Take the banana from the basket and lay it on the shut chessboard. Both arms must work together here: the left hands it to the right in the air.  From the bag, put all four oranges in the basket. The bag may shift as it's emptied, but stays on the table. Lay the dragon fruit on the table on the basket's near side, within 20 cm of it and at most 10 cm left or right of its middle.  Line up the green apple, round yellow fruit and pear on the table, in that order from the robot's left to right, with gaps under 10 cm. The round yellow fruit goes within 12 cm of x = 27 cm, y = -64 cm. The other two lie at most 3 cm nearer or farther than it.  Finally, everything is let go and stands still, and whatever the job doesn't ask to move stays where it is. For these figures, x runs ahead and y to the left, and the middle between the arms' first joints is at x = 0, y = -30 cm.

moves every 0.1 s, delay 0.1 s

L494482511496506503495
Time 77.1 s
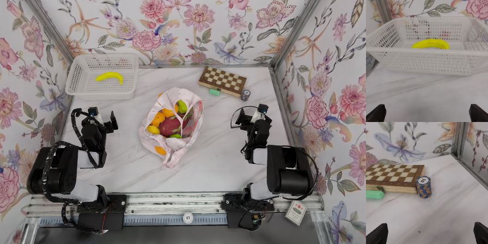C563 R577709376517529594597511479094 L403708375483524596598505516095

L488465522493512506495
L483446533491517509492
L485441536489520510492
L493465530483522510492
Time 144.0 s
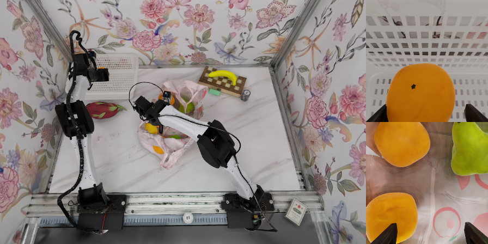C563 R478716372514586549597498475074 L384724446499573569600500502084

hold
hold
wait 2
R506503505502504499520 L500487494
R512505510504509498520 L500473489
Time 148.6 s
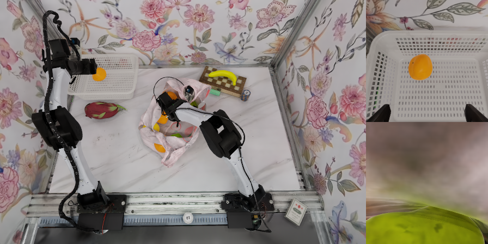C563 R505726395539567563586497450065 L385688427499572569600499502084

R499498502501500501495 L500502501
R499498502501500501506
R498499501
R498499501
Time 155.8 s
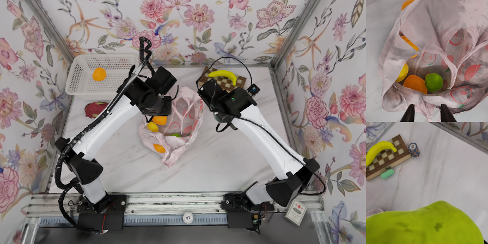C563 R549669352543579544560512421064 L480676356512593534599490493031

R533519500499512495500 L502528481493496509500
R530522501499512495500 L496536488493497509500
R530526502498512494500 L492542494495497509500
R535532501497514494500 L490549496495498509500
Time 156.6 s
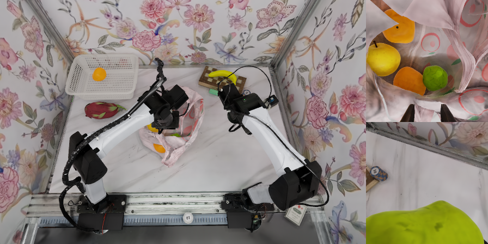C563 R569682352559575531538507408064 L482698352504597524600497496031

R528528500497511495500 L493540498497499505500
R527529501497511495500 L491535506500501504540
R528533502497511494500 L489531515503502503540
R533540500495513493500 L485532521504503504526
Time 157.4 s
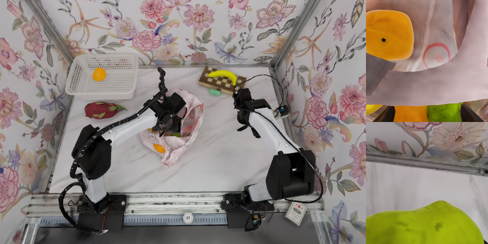C563 R586696352569571515516505401064 L481714359505596527600497492074

R528535497494510495500 L483505516504511510500
R523537498495508496500 L485505510503508509500
R521539498496507496500 L488504504501505508500
R521544497495506496500 L489503501500503506500
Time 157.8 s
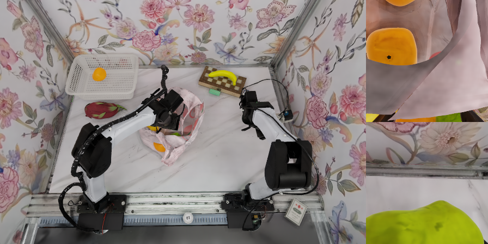C563 R596706352573568506505504400064 L480714363505595530598501482074

R519542497494505497500 L489504500500501506500
R514536498495503498500 L489503500500500506500
R510530498496501498500 L489504499499500506500
R507528496495500498500 L489504499499500505500
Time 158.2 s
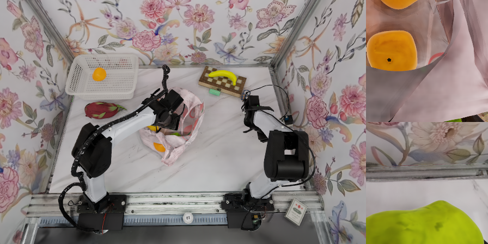C563 R600715352574567503500505400064 L479714364504595531598502481074

R506527495494500498500 L491503498498499504500
R505525495493500499500 L493502497499499503500
R505523493493500499500 L496501497
R505522492493500499500 L498501498
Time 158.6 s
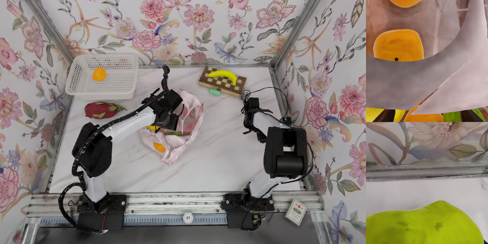C563 R601719353575566504500506400064 L477715364500595531598506481074

R504523491492500499500 L500501498
R504523491492500499500
R504521490492500499500
R503517490492500499525
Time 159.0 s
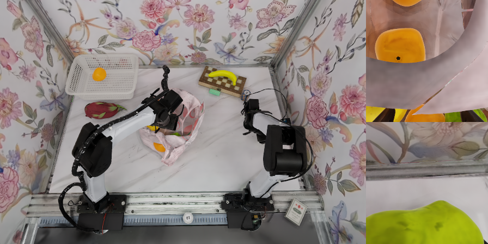C563 R602722353575566504500506400064 L477715364500595530598506481074

R503515490492500500525
R502514490492500500514
R502515489492500500500
R502515489491500500500
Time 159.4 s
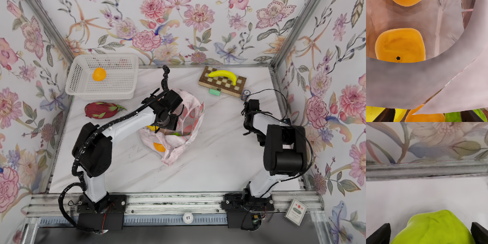C563 R602722353575566504500506400088 L477715364500595530598506481074

R501513490492500500500
R501508493495500500500
R500503495
R500500497
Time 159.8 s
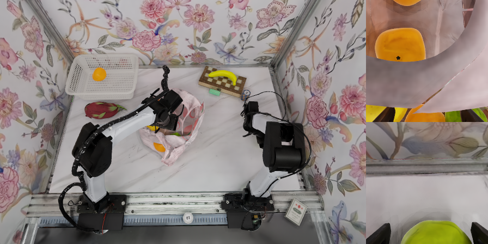C563 R603726351575566500500500400088 L477715364500595530598506481074

hold
hold
hold
hold
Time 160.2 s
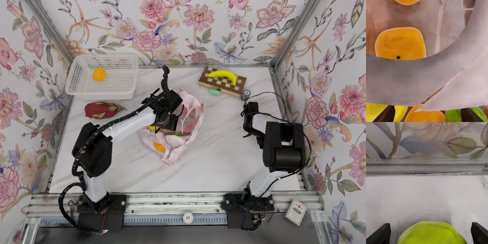C563 R603726351575566499500499400088 L476715364500595530598506482074

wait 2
R488487501 L500481500500500500495
R475475501 L500462500500500500495
R469458502 L503451493499498499492
R468444503503501500500 L506447487498495497492
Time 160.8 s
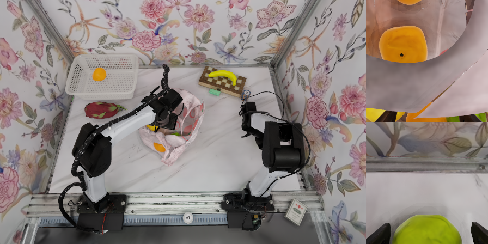C563 R597722351575566499502496400088 L477709364500595530598506482068

R478440498503502500500 L504463477496493498492
R487445492501503500500 L503475472495493498492
R492454489 L503481473495493498492
R495468490 L502481482498494497492
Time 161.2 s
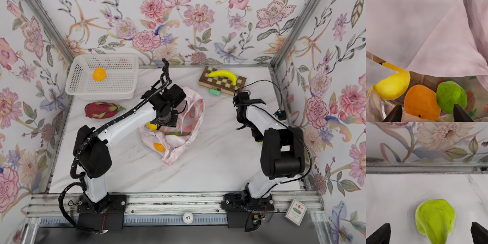C563 R592707353575566501501500400088 L478704359498596526599506487057

R494472493 L503479487499495496492
R494474494 L504478489500496495492
R493473497 L505477489501496494492
R494475498 L506477490501497494492
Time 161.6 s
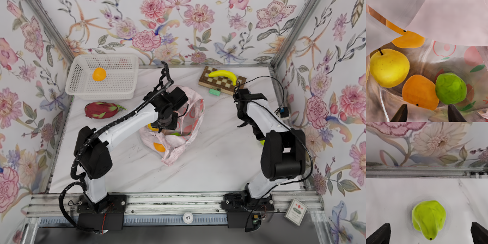C563 R591700351576565498500497400088 L478704355495597523600506493044

R495477498 L505477491501498495492
R495480498 L504478492501498495492
R495481499 L504479493501498495492
R495481499503500501500 L505479493502499495495
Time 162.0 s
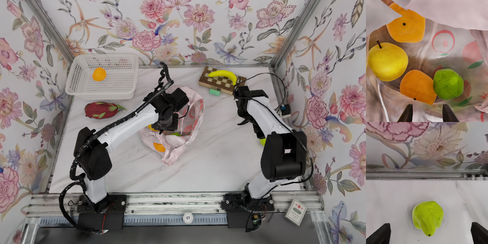C563 R590696351576565497499496400088 L479703353496598522600505496032

R495481499504500501500 L505478493502499495500
R495483499504500501500 L505478494502499495500
R495486499504500501500 L504479495502499495500
R496488500503500501500 L503479496502500495500
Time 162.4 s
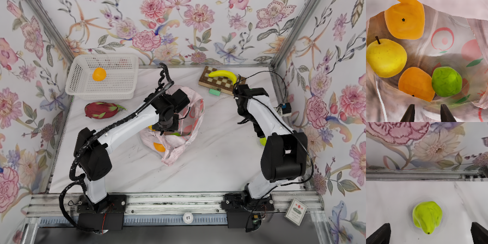C563 R590694351576565497499496400088 L479703352496598521600505497031

R497490500503500501500 L503479497502500495500
R497490501504500501500 L503479497502501495500
R497491501504500501500 L503480497502501496500
R497491501504500501500 L503482498502501496500
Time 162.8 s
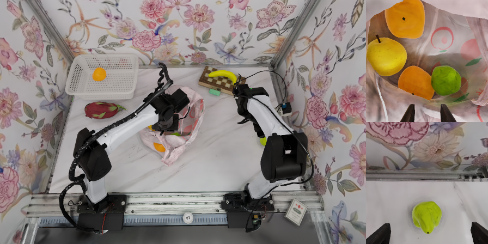C563 R590693351576565497499496400088 L480700352497598522600503498031

R497492501503500501500 L502488499
R498495500 L501497499
R498498500 L500503499
L500503500
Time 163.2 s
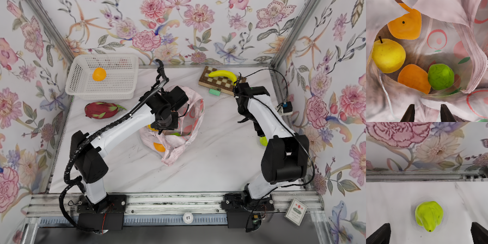C563 R589691351576565499499499400088 L480697351500597523600500497031

L500503500
L500503500
L500503500
L500503501
L500503500
L500503500
R500502500 L500503500
L500503501
L500503500
L500503501
L500503500
L500503501
L500503500
L500502500
L500503500
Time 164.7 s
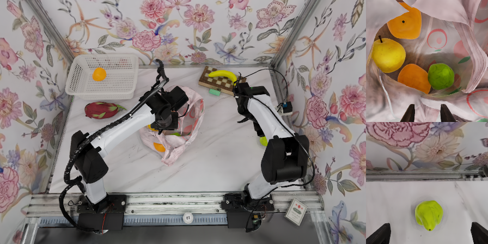C563 R589691351575566499499499400088 L480697351500597523600500497031

L501514501
L501525501499501501500
L502534502
L504535503500502500500
L505532509502503498500
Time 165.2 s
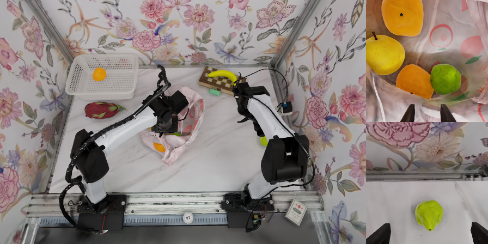C563 R589691351575566499499499400088 L479706350498598521600503497031

L505530513503504497500
L502521521505505497540
L501513525506505498540
L496509525505505499526
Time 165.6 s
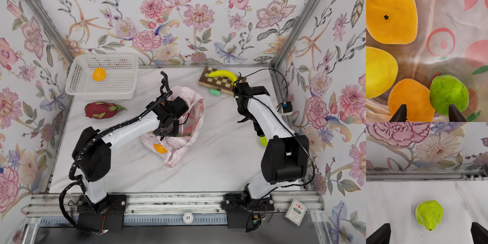C563 R589691351575566499499500400088 L480714353500597523600502492070

L496505520504504500505
L495502518504505501500
L495500516504506502500
L495499517504506502500
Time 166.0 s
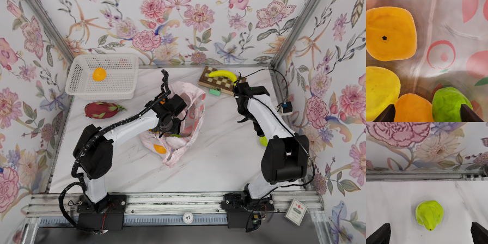C563 R589691351575566499499500400088 L480716357501597525599502488074

L494498517504506502500
L494497518504506502500
L495496518505506502500
L495495518505506502500
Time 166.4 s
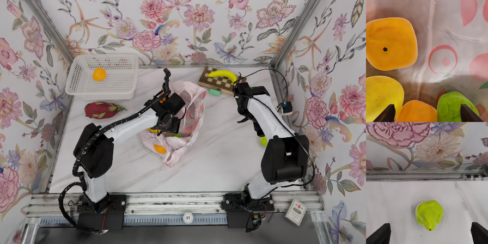C563 R589691351575566499499499400088 L479717360501596526598504481074

L497495515504504501500
L497495513504502501500
L498495511504501501500
L498494511504500500500
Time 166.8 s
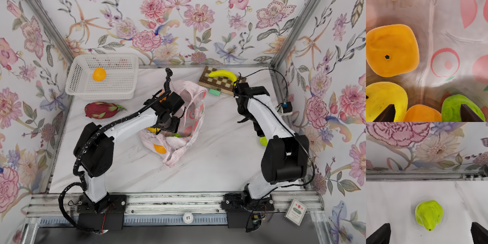C563 R589691351575566499499499400088 L478717361501596527597505478074

L498494511503499500500
L499494510503499500500
L499495509
L499495506
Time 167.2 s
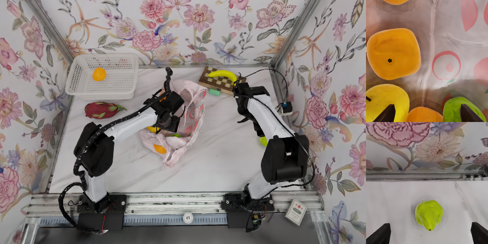C563 R589691351575566499499499400088 L478716363501596529597506478074

L500497504
L500498502
L501498501
hold
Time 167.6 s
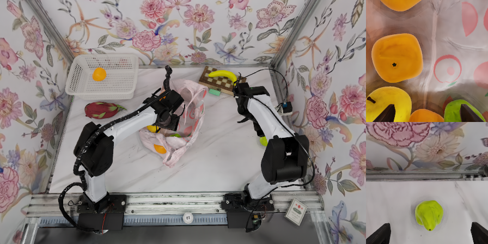C563 R589691351575566499499499400088 L478716364501595530597506478074

hold
hold
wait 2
L493501509500505504518
L486501519500509508518
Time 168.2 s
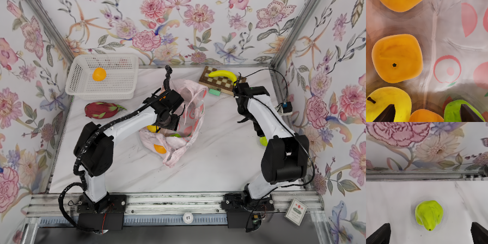C563 R589691351575566499499499400088 L478715364501595530597506478078

L480503527499512512510
L475507527498514514500
L478514519498513513500
L482518512497511511500
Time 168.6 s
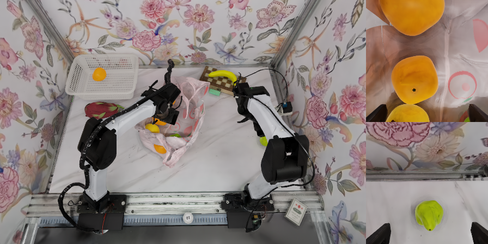C563 R589691351575566499499499400088 L473716374496595532594514470092

L490515505497508508500
L495516504498505505500
L497515504499503502500
L498515505
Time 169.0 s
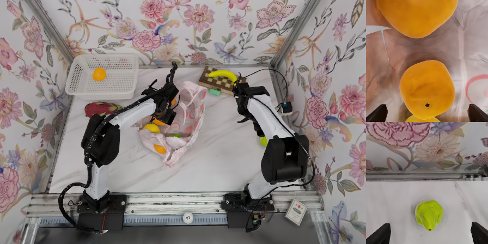C563 R589691351575566499499499400088 L470720376491595530590520462092

L497513503
L497515500
L497516499
L496518498
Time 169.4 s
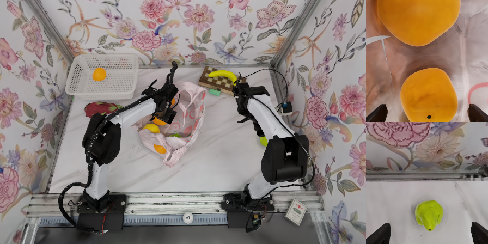C563 R589691351575566499499499400088 L470721379493594532590520462092

L495521497497501502500
L494521497497500502500
L495519496497500502500
L496515496
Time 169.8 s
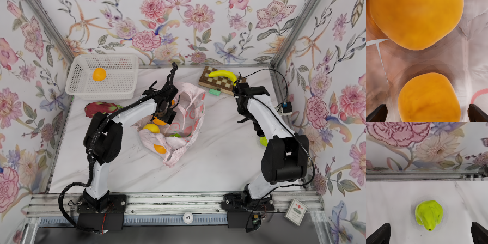C563 R589691351575566499499499400088 L470724380492594532590520462092

L496513495
L495511494498500501495
L495511494498500501495
L495511494498500502492
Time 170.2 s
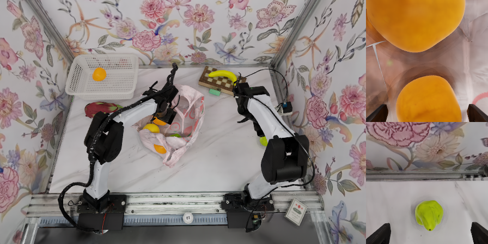C563 R589691351575566499499499400088 L470725380492594532590520462088

L496508494498500502492
L496506495498500501492
L497505496498500501492
L498503498499500501492
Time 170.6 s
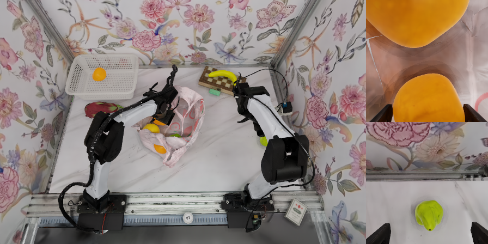C563 R589691351575566499499499400088 L469727378491595530590521462076

L500501499500500500492
L500501499500500500492
L500501499500500500492
L500500500500500500492
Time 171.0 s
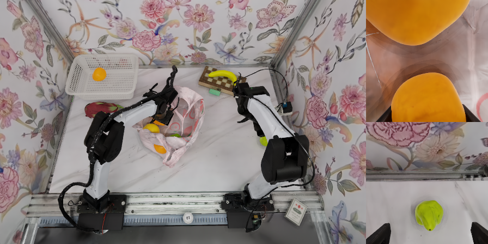C563 R589691351575566499499499400088 L469728378491595530590521462068

L500500500500500500492
L500500500500500500495
L500500500500500500495
L500500500499500500506
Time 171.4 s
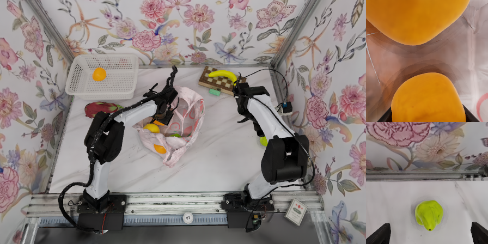C563 R589691351575566499499499400088 L469728378491595530590521462067

hold
hold
hold
L501485496
L503471492500499499500
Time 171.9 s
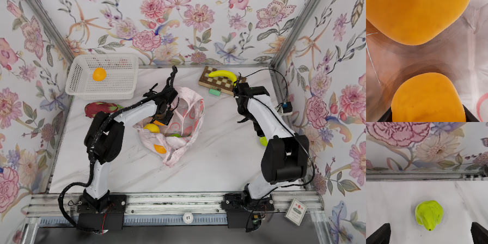C563 R589691351575566499499499400088 L469728378491595530590521462067

L504457488
L506459491501499498500
L511460485503493493500
L518463476505488489500
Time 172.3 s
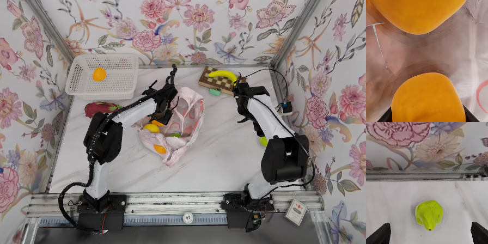C563 R589691351575566499499499400088 L468723376488596526590521463067

R488491501502495502495 L523467468505484486500
R476482502504490504495 L524472463504482484500
R477481502504491504492 L518479473503486487500
R473473501506489506492 L516481475503485487500
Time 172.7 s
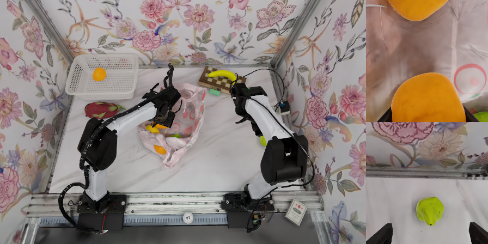C563 R584690352574567505507499400082 L473717367493596528596514476067

R471468502507488508492 L517480474504484487500
R476472501506490507492 L515480478504487489500
R475473501506490507492 L516468477506489490500
R476475500505491507492 L513458478506490490500
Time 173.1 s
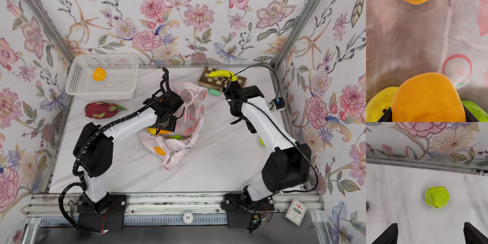C563 R577684352570570515516504401071 L476715361496596529599509487067

R477477501505491506492 L509457478506491491500
R477477501505491506492 L505450482506493493500
R479479500504492506492 L501446487506495495500
R479479500504491506492 L500441490506496497500
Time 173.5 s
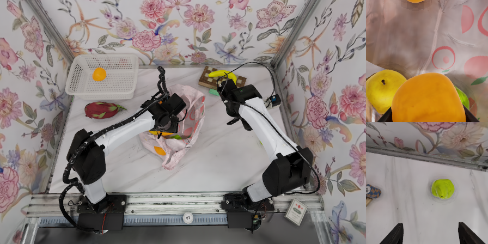C563 R570680353565572522525507403059 L478706356499595532600503493067

R484482500504493506492 L500448492506498497500
R483482499504493506492 L498447490505499497500
R481482500504492506492 L496447487504499497500
R477481501504491506492 L496441487504499497500
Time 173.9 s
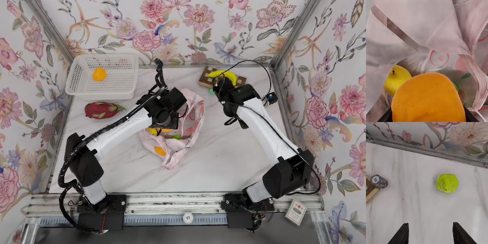C563 R565677353561575528533509406045 L479693355500594534600502495067

R482483500504493505492 L497449488504499497500
R481484500504492505492 L493450491504499498500
R478485500503491506492 L488451492503499498500
R475484501503490506493 L488449495504499498500
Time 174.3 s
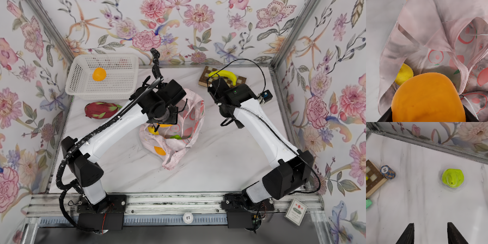C563 R559675354556576533540509409033 L479679354503593537600499495067

R470484502502488507500 L484463505504499499500
R466486502501487507500 L478480515503499501500
R462490502500485506500 L473495523502499503500
R460493503499484506500 L476497527503500502500
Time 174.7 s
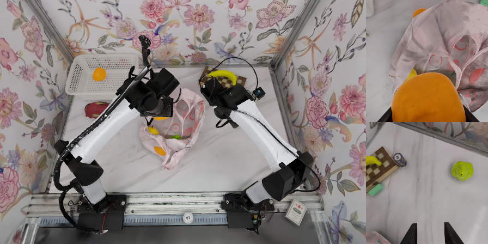C563 R549672354548578540551513415030 L473671358503591540600497498067

R459497504497484505500 L481496528504502501500
R459497505497483506500 L485496530504503500500
R458497506497483506500 L486496532505503499500
R457496506498483506500 L488495533505503498500
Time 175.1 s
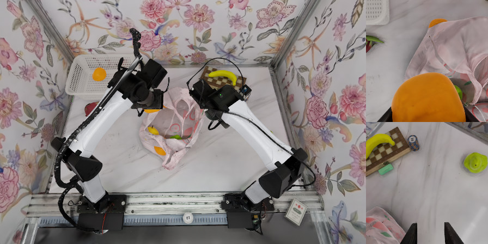C563 R538673354539581543564509424030 L464672367499591540600501500067

R456496506498483507500 L489492534507503497500
R455496506498482507500 L490490534507503496500
R455496506498482507500 L489489534508503496500
R454496506498482507500 L489489535508503496500
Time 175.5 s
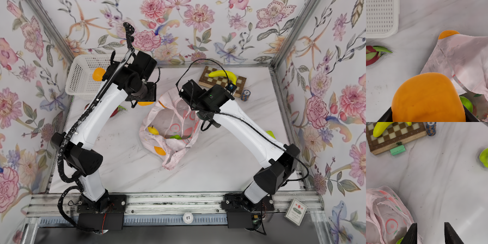C563 R527673355529585544576507436030 L457673376498591542600502501067

R454496506498482507500 L489489535508503496500
R454496506498482507500 L490489536508504497500
R454495506498482508500 L490490536508504497500
R453495506498481508500 L490492536508504497500
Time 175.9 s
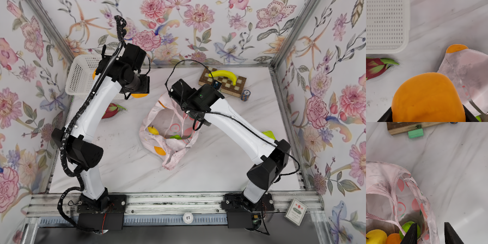C563 R515674356519588544586507449030 L450674386498589545600502501067

R452495505498481508500 L489493536508503497500
R452495505498481508500 L489493536508503497500
R451495504498481508500 L490494537509503497500
R452495504498481508500 L490495536509503497500
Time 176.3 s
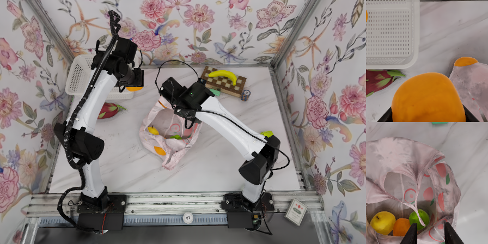C563 R503675357509590542593508464030 L444676395498588547600502501067

R451495504498481508500 L490496536509503497500
R451495504498482508500 L490496537510503497500
R453503504496482506500 L488499540510503497500
R455511502494482505500 L487501542511503497500
